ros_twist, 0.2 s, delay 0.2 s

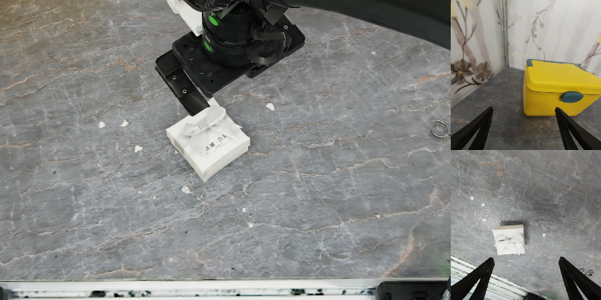R 245 -46 118, 15 6 -99, 57 -82 4, 95. L 369 338 137, 96 25 -13, 26 -96 12, 95. Camera -113 -55 692, 42 2 -91, 0 -100 -2

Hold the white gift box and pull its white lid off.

right_twist: {linear: {x: -0.015, y: 0.030, z: -0.016}, angular: {x: -0.02, y: 0.11, z: 0.05}}
right_gripper: {position: 0.095}
left_twist: {linear: {x: 0.000, y: 0.000, z: 0.000}, angular: {x: 0.00, y: 0.00, z: 0.00}}
left_gripper: {position: 0.095}
